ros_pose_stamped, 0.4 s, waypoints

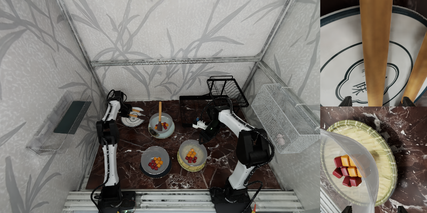R 274 -204 108, -21 38 -90, 58 -70 -43, 44. L 561 291 54, 30 -23 -93, 90 -26 36, 48. Camera -132 36 904, 67 1 -75, -3 -100 -4
right_pose: {position: {x: 0.2737, y: -0.2044, z: 0.1079}, orientation: {x: -0.920, y: -0.322, z: 0.034, w: 0.221}}
right_gripper: {position: 0.0441}
left_pose: {position: {x: 0.5613, y: 0.2912, z: 0.0541}, orientation: {x: 0.793, y: 0.578, z: 0.058, w: 0.184}}
left_gripper: {position: 0.0480}

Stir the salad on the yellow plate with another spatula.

right_pose: {position: {x: 0.2661, y: -0.2002, z: 0.0898}, orientation: {x: -0.913, y: -0.330, z: 0.074, w: 0.227}}
right_gripper: {position: 0.0288}
left_pose: {position: {x: 0.5699, y: 0.2832, z: 0.0222}, orientation: {x: 0.797, y: 0.574, z: 0.048, w: 0.179}}
left_gripper: {position: 0.0369}
